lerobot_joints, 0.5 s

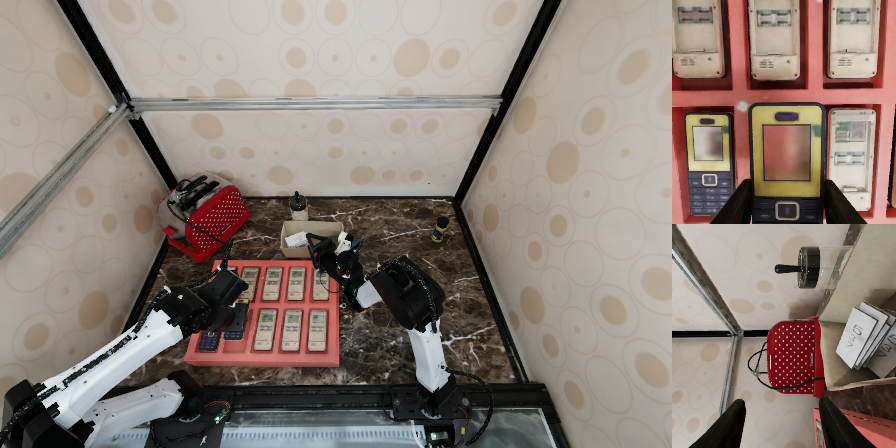R joints 36 119 49 70 -4 90, 422 14 139, 77 64 0, 0 0 -100, 56. L joints -35 60 46 -60 -10 -33, 185 207 119, 33 -3 -94, -3 -100 2, 48. Camera -129 -55 885, 64 -1 -77, -1 -100 0
{"right_j1.pos": 36.2, "right_j2.pos": 119.2, "right_j3.pos": 49.1, "right_j4.pos": 70.0, "right_j5.pos": -4.2, "right_j6.pos": 89.7, "right_grip.pos": 59, "left_j1.pos": -35.3, "left_j2.pos": 59.5, "left_j3.pos": 46.1, "left_j4.pos": -59.6, "left_j5.pos": -9.7, "left_j6.pos": -33.1, "left_grip.pos": 52}

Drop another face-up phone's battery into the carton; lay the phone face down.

{"right_j1.pos": 36.2, "right_j2.pos": 119.2, "right_j3.pos": 49.1, "right_j4.pos": 70.0, "right_j5.pos": -4.2, "right_j6.pos": 89.7, "right_grip.pos": 60, "left_j1.pos": -30.8, "left_j2.pos": 75.0, "left_j3.pos": 59.5, "left_j4.pos": -57.6, "left_j5.pos": -4.3, "left_j6.pos": -14.1, "left_grip.pos": 39}
